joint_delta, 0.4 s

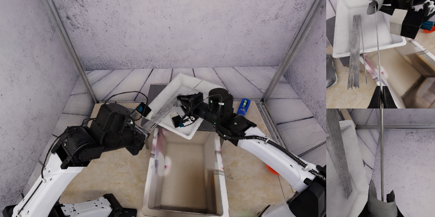R joints 41 89 83 -6 -10 -92, 358 38 380, 64 75 -19, 11 15 98, 21. L joints -40 59 92 -74 -1 -1, 187 152 375, 58 -47 -66, -63 -78 0, 2. Camera -150 43 883, 67 9 -74, 9 -100 -4

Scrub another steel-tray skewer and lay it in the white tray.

R586477473518588524497 L511498495510507505498
